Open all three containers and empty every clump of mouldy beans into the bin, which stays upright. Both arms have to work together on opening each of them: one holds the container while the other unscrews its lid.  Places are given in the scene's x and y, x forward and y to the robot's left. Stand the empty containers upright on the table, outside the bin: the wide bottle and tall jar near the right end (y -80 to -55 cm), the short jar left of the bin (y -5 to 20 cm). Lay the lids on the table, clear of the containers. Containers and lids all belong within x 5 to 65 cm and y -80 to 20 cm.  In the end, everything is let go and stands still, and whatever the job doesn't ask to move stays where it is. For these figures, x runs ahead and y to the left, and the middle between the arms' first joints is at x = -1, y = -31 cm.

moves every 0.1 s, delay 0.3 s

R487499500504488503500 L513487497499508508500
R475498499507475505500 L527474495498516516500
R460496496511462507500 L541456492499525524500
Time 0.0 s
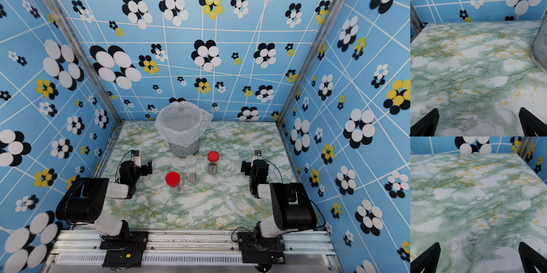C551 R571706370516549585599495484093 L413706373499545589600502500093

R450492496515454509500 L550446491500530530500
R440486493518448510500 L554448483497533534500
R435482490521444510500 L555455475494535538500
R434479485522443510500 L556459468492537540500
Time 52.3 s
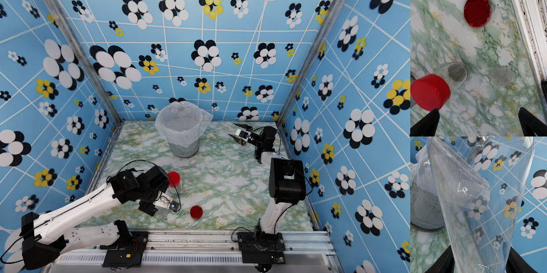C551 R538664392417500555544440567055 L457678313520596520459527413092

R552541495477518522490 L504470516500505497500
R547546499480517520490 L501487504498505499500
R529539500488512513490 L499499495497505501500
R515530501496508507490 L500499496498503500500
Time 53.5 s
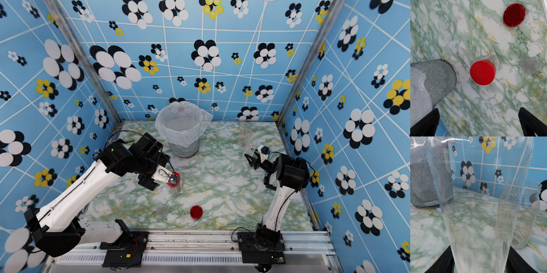C551 R565699384434504575575502566061 L460657327526593526459535416092

R514491487496503498500 L502498499
R522486478494503496500 L502498499
R532475466493502493500 L501498500
R535472457491500492500 L501498500
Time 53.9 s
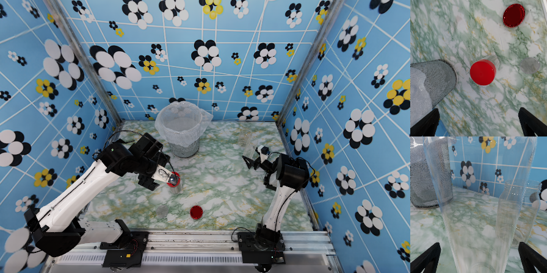C551 R565700383435505576576503565092 L460657327526593526459535416092

R506485446489494496500 L501498501
R476500439488488501500 L501498501
R437517439489479505500 L501498501
R416523441491473508500 L500498501
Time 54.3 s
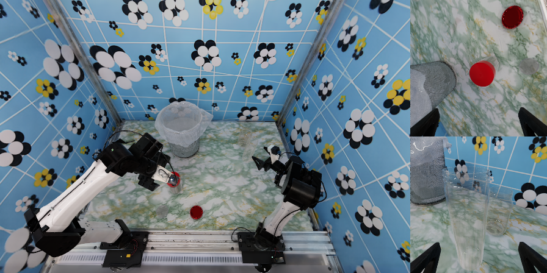C551 R577689375440512579579496561092 L460657327527593525459535416092

R402520451495467507500 L500498501
R401514459499464506500 L500498501
R403509469503464504500 L500498501
R405510475505464504500 L500498501
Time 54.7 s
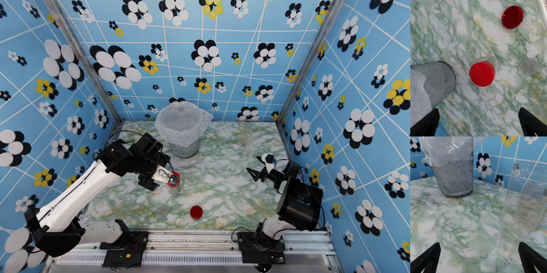C551 R560692358425518564566504575092 L460657327527593525459535416092

R406510479505466505500 L500498501
R407507483506469506500 L500498501
R408504489508473507500
R409503492509477508500
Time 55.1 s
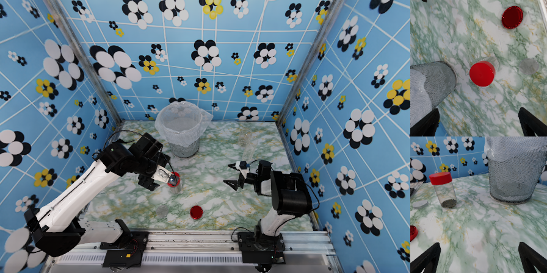C551 R525698347405515527528508596092 L460657327527593525459535416092

R416505494507482507500
R423507494504487506500
R453502499502494504500
R479499503
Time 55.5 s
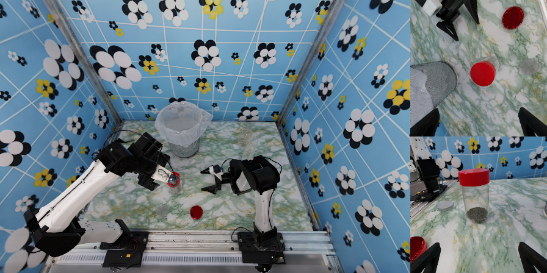C551 R493705341401509491491506599092 L460656327528593525459535416092

R497496505499503500500
R501497507499504500500
R501497506499504500500
R501497506499504500500
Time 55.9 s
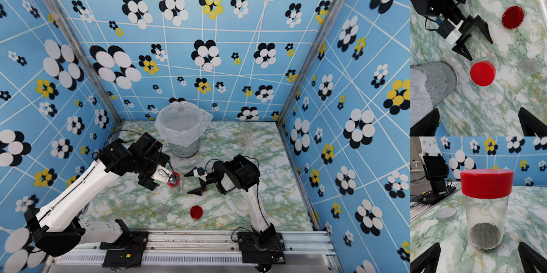C551 R477707338403505478478502598092 L460656327527593525459535416092

R501497506499503500500
R502497505500503500500
R502498505500503500500
R501497505500503500500
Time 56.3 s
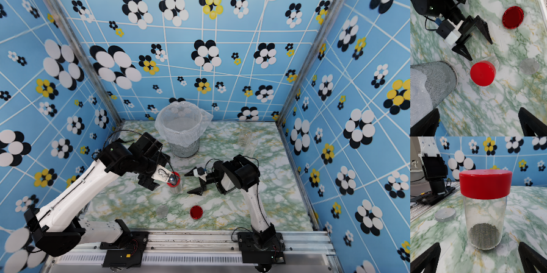C551 R477707338402505479479502598092 L460656327527593525459535416092

R502497505500503500500
R502497505500503500500
R502498505500503500500
R502498505500503500500
R502498505500503500500
R502497505500503500500
R502497505500503500500
R501498505
R501498504
R501497504
R501497504
R501497504
R501497504
R501497504
R501498503
R500498502
R500497500
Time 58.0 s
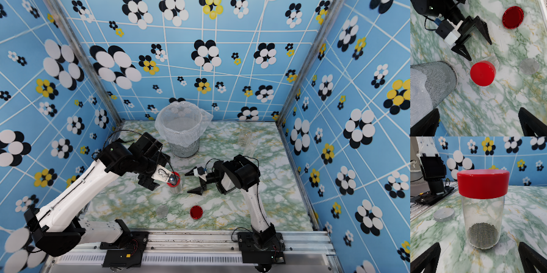C551 R477707339402505480480502598092 L460656327527593525459535416092

R500497500
R500497500
R486501498500497501500
R472505496500494501500
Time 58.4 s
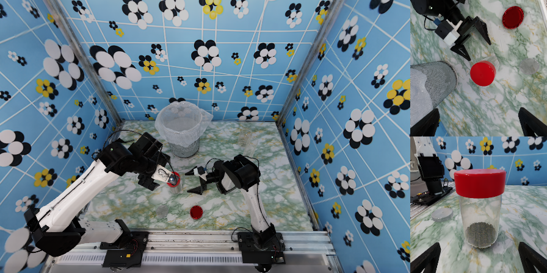C551 R478707340402505481482503598092 L460656327527593525459535416092

R462508494500492501500
R457514488498490500500
R465515486496491498500
R472514489496493498500
R482511492496496497500
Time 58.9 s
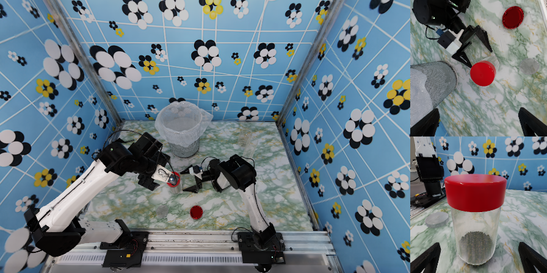C551 R470706340403503476476499597092 L460656327527593525459535416092

R487511493496497497500
R492511494496498497460
R495510495497498498460
R496510495497499498475
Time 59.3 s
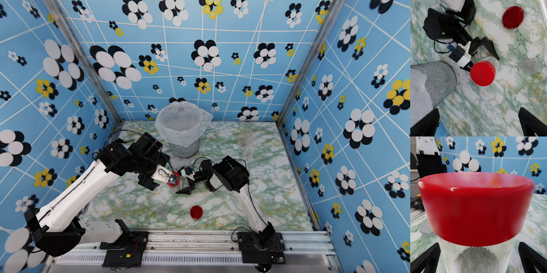C551 R462708338405503470470499595092 L460656327527593525459535416092

R497510495497499498481
R497510495497499498481
R497510495497498498481
R497510495497498498490 L501504501498500502500
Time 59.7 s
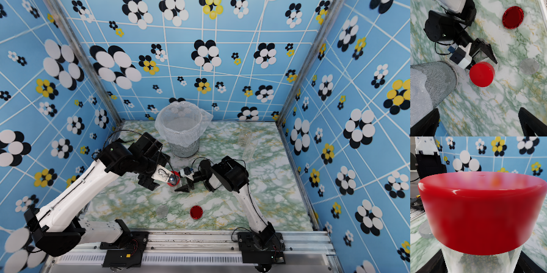C551 R461708338405503469469500595067 L460656327527593525459535416092

R497510495497499498490 L502508502497501503500
R499504495497499498490 L503513503495501504500
R500498495497498498490 L502517503494501505500
R502487495501499498490 L502519503494501506500
R504477495505501498490 L502521502493501506500
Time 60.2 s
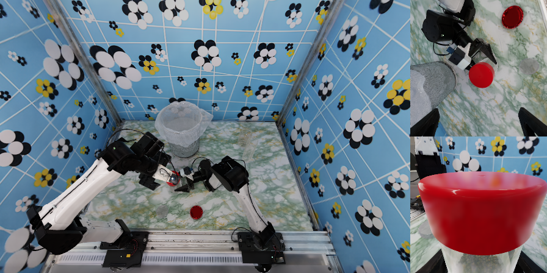C551 R461708338405503470469500595067 L461658328526594523458533415092

R504476495510502497490 L502523502494501506500
R501477497516503498490 L501523501494501505500
R500490497516502496490 L500523501496501504500
R501502495514502494490 L500522502497501502500
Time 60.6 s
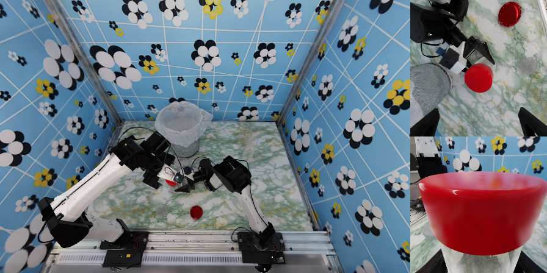C551 R462705337405505470470501595067 L462663329521596518456526414092

R501507494509501495490 L500516501
R501506493506500497490 L500510501
R499502493504499499490 L501506500
R498498493503498500490 L500506499
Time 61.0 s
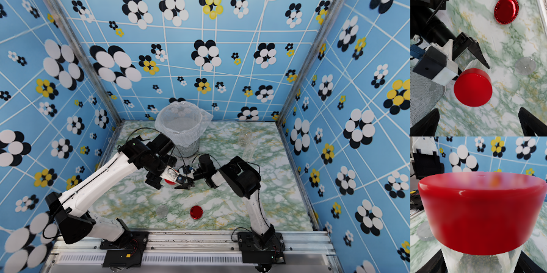C551 R462700338404512475474487596067 L462668330518597514455520413092

R498496493503498500490 L499506499
R498495493502497501490 L499506499
R498494493502497501490 L499506498
R497493493502497501490 L499507498
